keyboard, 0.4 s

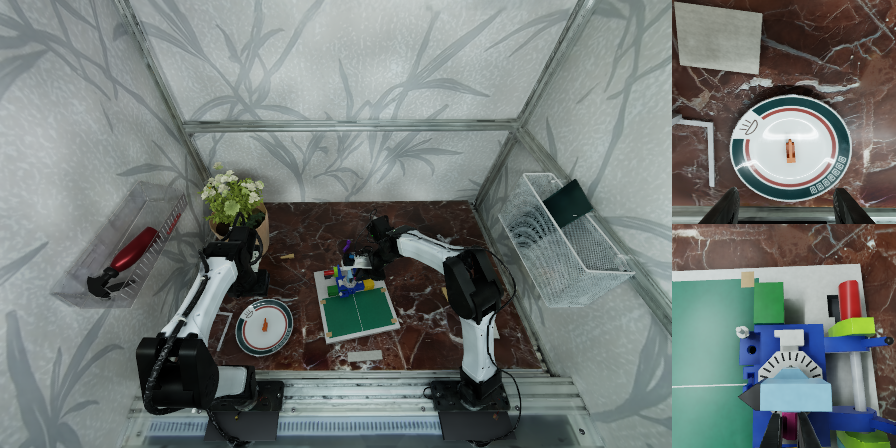R 70 830 464, -56 82 -10, -17 0 99, 10. L -243 748 370, 0 99 13, 100 -1 1, 59. Camera 902, 0 77 64, 100 1 0

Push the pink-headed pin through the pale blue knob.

R> a3 r1 s1 j1 x10
